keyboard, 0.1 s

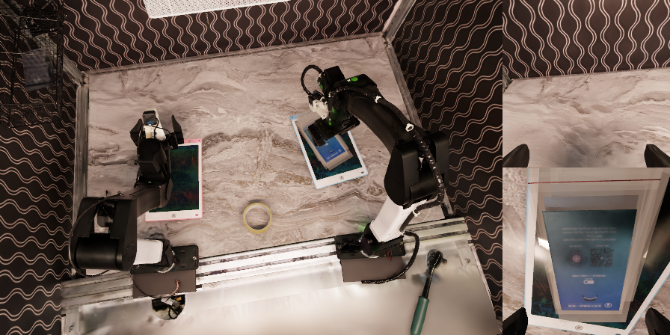R 227 836 371, 2 100 -3, 87 0 50, 92. L -293 790 401, -20 23 95, 98 10 18, 92. Camera 918, -1 95 31, 100 2 0

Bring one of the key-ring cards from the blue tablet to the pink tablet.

R> f4
